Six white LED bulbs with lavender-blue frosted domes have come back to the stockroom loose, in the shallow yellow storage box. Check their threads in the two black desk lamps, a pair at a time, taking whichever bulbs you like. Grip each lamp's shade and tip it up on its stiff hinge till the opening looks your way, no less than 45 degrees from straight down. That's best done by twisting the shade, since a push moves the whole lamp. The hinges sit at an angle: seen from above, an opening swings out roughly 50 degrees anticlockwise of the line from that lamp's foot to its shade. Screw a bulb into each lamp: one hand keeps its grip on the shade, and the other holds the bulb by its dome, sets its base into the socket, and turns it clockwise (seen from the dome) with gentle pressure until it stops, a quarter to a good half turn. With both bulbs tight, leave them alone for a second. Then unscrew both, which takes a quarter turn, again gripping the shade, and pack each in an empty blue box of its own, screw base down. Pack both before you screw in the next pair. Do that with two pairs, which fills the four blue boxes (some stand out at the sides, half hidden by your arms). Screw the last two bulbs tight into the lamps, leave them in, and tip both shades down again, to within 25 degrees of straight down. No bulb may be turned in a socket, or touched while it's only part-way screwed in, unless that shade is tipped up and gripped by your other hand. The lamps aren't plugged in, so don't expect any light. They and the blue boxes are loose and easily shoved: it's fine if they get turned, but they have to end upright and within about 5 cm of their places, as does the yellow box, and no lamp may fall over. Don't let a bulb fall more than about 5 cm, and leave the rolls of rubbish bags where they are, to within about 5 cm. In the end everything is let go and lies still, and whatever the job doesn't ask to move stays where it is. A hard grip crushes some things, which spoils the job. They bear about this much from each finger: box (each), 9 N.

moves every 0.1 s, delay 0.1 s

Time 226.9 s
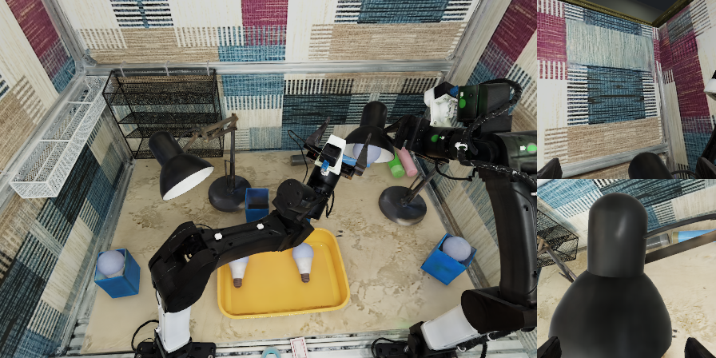C549 R576616382466556576588547505079 L547604373543438566587509452086

R500483536510501512500 L511533486502492498500
R498486528509500509500 L510538492500489501500
R498486521508500507500 L508540498498487503500
R498487518508500506500 L509542500497486505500
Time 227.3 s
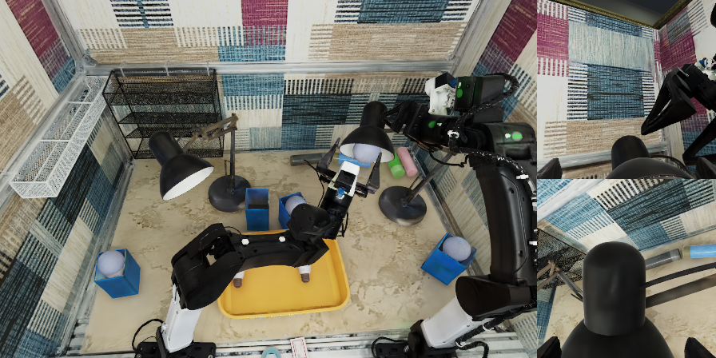C549 R576615391462550578583555506079 L552614368536436568591507459086

R499489515506501505500 L513544504495486509500
R500491511505501503500 L512539507494486511500
R500491508505501502500 L509530509494487511500
R500490506505500502500 L506521508496490509500
